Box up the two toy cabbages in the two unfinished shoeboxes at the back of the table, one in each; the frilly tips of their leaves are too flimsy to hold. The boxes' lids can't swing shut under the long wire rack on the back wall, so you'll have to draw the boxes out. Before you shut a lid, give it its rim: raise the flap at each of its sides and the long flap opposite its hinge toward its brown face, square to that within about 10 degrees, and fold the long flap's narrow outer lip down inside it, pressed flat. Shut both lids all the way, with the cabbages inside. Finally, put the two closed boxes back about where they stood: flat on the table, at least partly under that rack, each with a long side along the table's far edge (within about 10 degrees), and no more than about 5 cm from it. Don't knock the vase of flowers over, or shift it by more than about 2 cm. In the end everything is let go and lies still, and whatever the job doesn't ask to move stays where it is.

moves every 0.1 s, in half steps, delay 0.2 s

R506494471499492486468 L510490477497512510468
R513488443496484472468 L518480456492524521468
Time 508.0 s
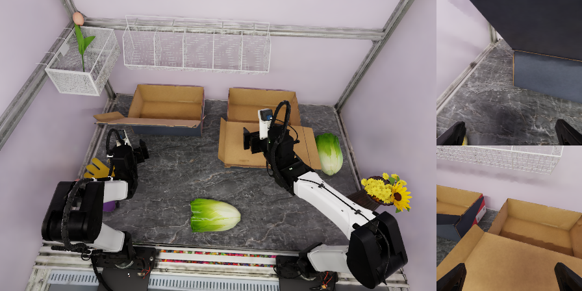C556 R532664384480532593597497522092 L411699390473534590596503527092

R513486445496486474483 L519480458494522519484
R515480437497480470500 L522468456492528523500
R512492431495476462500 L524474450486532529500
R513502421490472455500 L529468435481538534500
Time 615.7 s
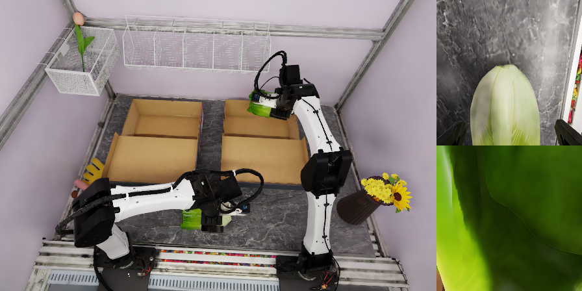C556 R556678419497583555519446582064 L500707320519598507493508401091

R466620521476480498500 L495564510
R477596508480486500500 L499546510
R484592503480490500500 L493538511
R486588505480492502500 L489536511
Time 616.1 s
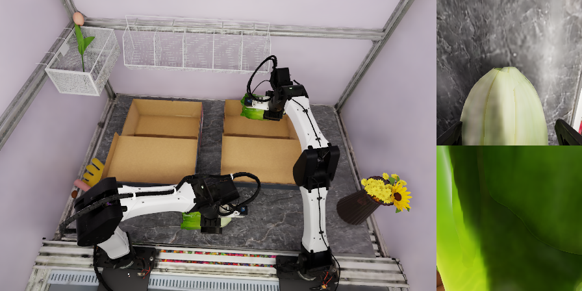C556 R552691422494587548511453587064 L499715320519598507493508401091

R486580505482492502500 L487532507
R486592503480494502500 L490520505
R488588497480494500500 L500508504
R488578499482494502500 L500508504
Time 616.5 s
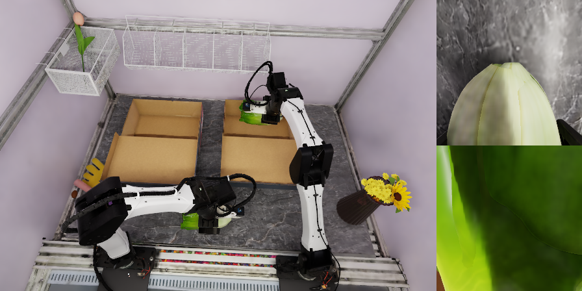C556 R552699423495590543510458590064 L498718321519598507494509401091

R488564501486494501500 L496508502
R490560499486494501500 L496508502
R490558497488494503500 L494508501
R490558499488494503500 L496506500
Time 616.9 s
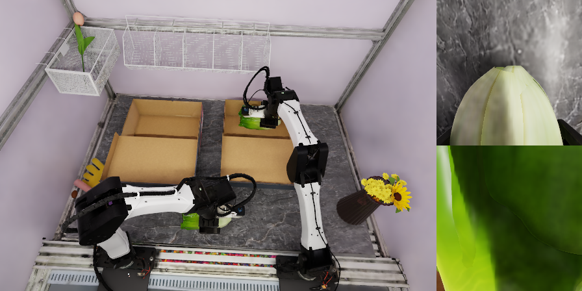C556 R551705423496592539510462592064 L498718322520598508493509401091

R490560497486494503500 L498506498
R490564497486494501500
R490564495486494501500
R489560493486494503500
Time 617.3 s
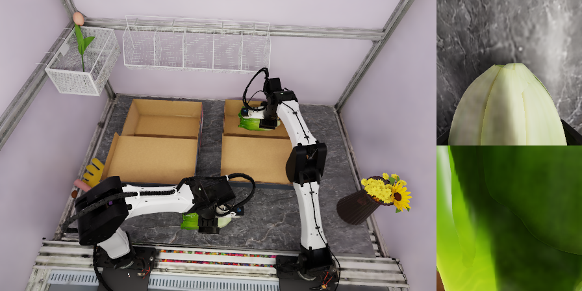C556 R551708423496593537510464593064 L498719322520598508493509401091

R490552495488494503500
R490550497488494503500
R490546497490494503500
R490540495490494503500
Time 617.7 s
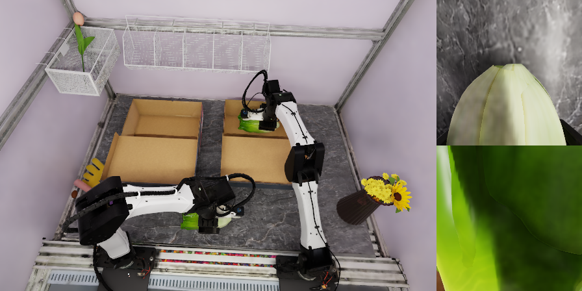C556 R551710423496594535510465593064 L498719322520598507493509401091

R491538493490494503500
R491540493490494503500
R492538495490494503500
R492534495492494503500
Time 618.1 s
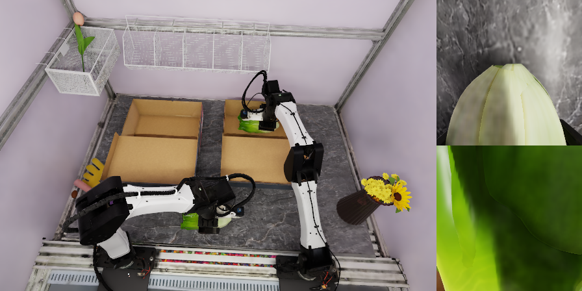C556 R551712423496594534509466594064 L498719322520598507493509401091

R494524495494496502500
R496510494
R498504496
hold
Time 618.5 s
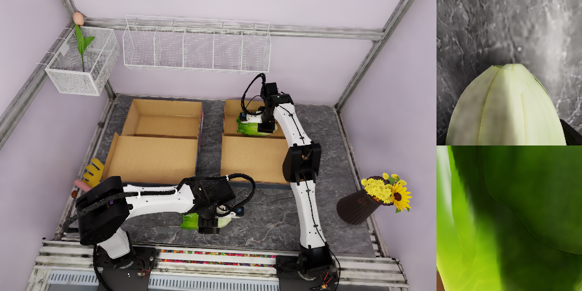C556 R550715423494595531508469595064 L498719322520598507493509401091

hold
hold
hold
R500494504
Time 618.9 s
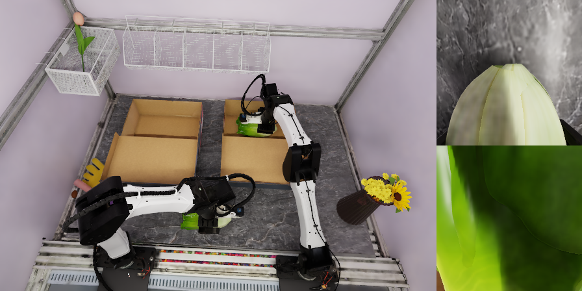C556 R550716422494595530507470595064 L498719322520598507493509401091

R500492504
R500492504
R500492504502500500528 L490500501500498500495
R500494504502500500528 L482500502500498500495
R500494502502500500517 L484498501500498498490
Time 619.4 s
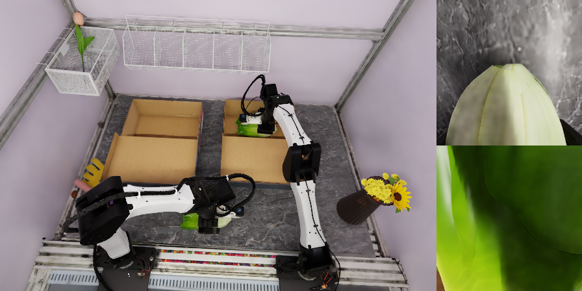C556 R550716422494595530507470595075 L497719322520598507493509401090

R500494502 L494490504502500496490
R500472502506500499500 L504482506501500494490
R502448502510500501500 L504482502501500494490
R502424500516500503500 L504484500502500496490
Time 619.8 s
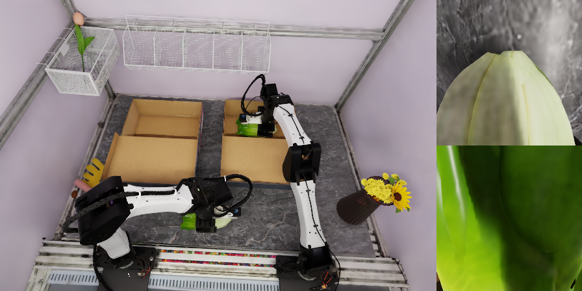C556 R550716422494595531507470595091 L495721322518598507494508401076

R502404500520500502500 L504484498502502496490
R500390502522500504500 L502486498500502496490
R498394504524500504500 L502488500500500496490
R500418500518500502500 L502492500500500498490
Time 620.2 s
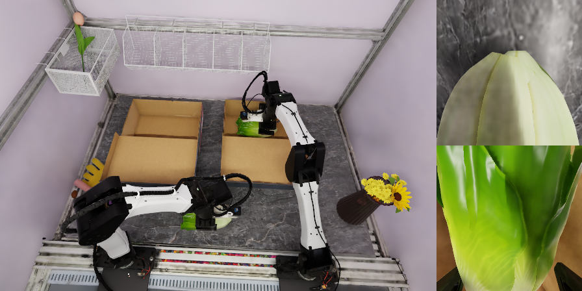C556 R550706422493592538508463593091 L495720322519598507494508401067

R502438496512500501500 L500498500500500500490
R500450496510500501500 L500498502500500500495
R500456496508500501500 L502498502502500500495
R501454494508500501500 L502498502502500500495
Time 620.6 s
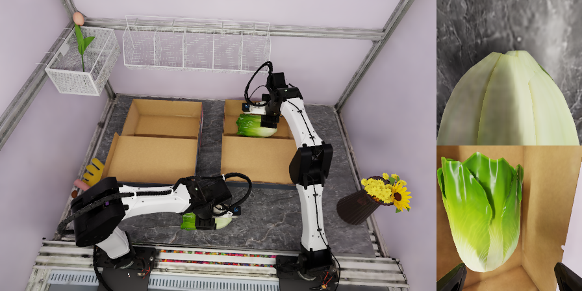C556 R550696423492589544508456590091 L495719322520598507494508401065

R501454494508500501500 L502498502502500500505
R501456494508500501500 L502498504
R499460494508500501500 L502498504
R501464494508500501500 L502498504
